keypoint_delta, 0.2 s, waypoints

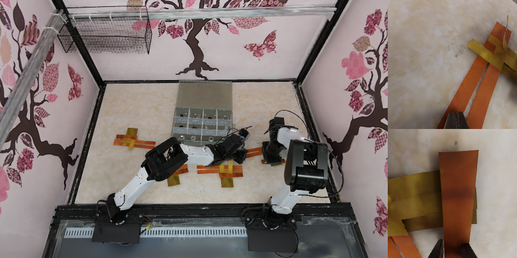R 320 969 431, 0 100 -2, 4 -2 -100, 16. L 226 979 482, 70 60 38, 64 -31 -70, 0. Camera 995, -2 85 53, 100 2 0

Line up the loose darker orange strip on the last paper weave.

R510481514498500497501501510 L497509499493509498492508498
